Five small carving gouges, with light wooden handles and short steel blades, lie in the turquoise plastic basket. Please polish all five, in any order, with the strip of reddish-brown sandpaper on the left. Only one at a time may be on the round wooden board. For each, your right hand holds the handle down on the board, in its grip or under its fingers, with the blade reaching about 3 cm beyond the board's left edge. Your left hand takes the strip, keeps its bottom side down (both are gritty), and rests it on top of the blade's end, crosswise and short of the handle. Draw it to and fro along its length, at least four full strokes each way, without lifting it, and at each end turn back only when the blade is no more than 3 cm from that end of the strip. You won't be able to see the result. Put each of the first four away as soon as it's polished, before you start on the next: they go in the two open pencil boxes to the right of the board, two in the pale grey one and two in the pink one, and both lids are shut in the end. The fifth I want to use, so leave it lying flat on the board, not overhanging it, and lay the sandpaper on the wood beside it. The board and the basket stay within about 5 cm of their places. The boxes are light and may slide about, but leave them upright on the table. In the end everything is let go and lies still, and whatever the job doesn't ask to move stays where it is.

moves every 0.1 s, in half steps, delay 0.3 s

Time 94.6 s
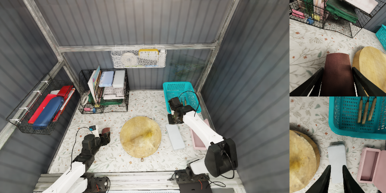C549 R546691360502594534600495508026 L423704343510553584594468508066

R551478593510502497500
R543480573509504495500
R539480570509502495500
R543480574509502495500
R555480588508504498500
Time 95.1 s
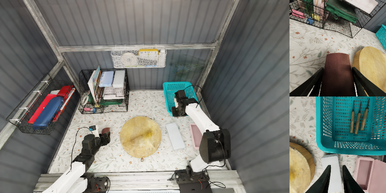C549 R554690374501594535600497505026 L423704343510553584594468508066

R549484567507504496500
R545492564506502495500
R542498568504502495500
R549502585505504497500
R551526580505506497500
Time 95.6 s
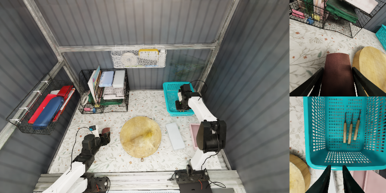C549 R561690386500593536600498504026 L423704343510553584594468508066

R542544568505506497500
R532550560505504497500
R522534551507504496500
R520526546509504495500
R517520541511504494500
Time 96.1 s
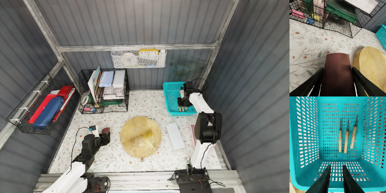C549 R567697397499594535600501502026 L423704343510553584594468508066

R517524536509506495500
R518530529506506495500
R517532520502506495500
R516530518502506495500
R516524518502506495500
